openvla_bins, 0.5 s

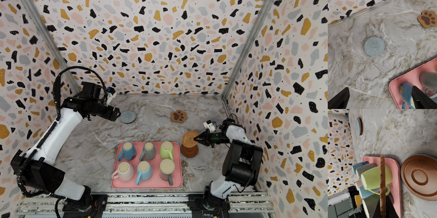R 182 172 857, -81 17 55, 53 62 58, 5. L -276 13 798, 22 12 97, 91 34 -25, 91. Camera 886, 2 -65 -76

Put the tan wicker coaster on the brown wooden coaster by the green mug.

128 136 136 128 128 128 0 128 128 128 128 128 128 254
